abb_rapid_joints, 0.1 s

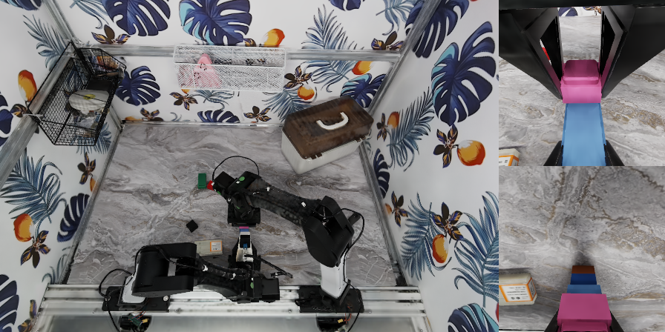R joints 52 110 88 -69 -1 51, 219 -25 97, -3 0 -100, 1 -100 0, 31. L joints -89 117 62 -31 -71 -86, 169 -27 69, 94 2 -33, 1 -100 -1, 31. Camera -123 -25 946, 57 -2 -82, 1 -100 2
T_ROB_R: MoveAbsJ [51.6,109.9,87.6,-68.9,-0.8,50.9], vmax, fine, tool0;
T_ROB_R: g_MoveTo 30.7;
T_ROB_L: MoveAbsJ [-89.5,116.7,61.7,-31.3,-71.4,-86.0], vmax, fine, tool0;
T_ROB_L: g_MoveTo 31.0;

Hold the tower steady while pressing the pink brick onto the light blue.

T_ROB_R: MoveAbsJ [51.6,109.7,87.3,-68.8,-1.0,50.7], vmax, fine, tool0;
T_ROB_R: g_MoveTo 24.0;
T_ROB_L: g_MoveTo 26.3;
